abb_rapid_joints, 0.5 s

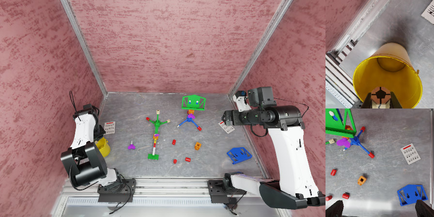R joints 6 70 100 -86 0 1, 245 -278 352, 54 4 -84, 8 -100 1, 92. L joints 24 83 67 -72 -14 -19, 209 448 150, -7 25 -97, 69 -69 -23, 20. Camera -120 75 863, 63 -2 -78, 0 -100 3
T_ROB_R: MoveAbsJ [6.0,70.3,99.7,-86.1,0.1,1.0], vmax, fine, tool0;
T_ROB_R: g_MoveTo 92.4;
T_ROB_L: MoveAbsJ [24.1,83.1,67.4,-72.2,-14.4,-19.3], vmax, fine, tool0;
T_ROB_L: g_MoveTo 20.3;

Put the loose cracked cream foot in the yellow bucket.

T_ROB_L: MoveAbsJ [24.1,82.8,67.4,-71.8,-14.7,-19.3], vmax, fine, tool0;
T_ROB_L: g_MoveTo 0.0;
